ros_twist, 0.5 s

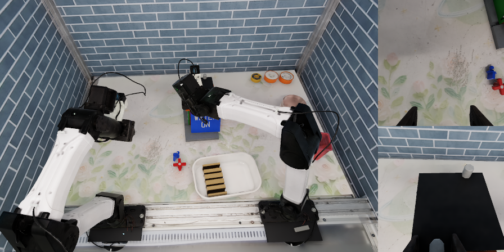R 397 11 216, 81 3 -58, 4 -100 0, 35. L 237 263 215, 46 -9 -89, -18 -98 1, 60. Camera -179 35 836, 57 0 -82, -3 -100 -2

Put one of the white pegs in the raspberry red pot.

right_twist: {linear: {x: -0.004, y: 0.004, z: 0.000}, angular: {x: 0.00, y: 0.00, z: 0.01}}
right_gripper: {position: 0.000}
left_twist: {linear: {x: 0.000, y: 0.000, z: 0.000}, angular: {x: 0.00, y: 0.00, z: 0.00}}
left_gripper: {position: 0.060}
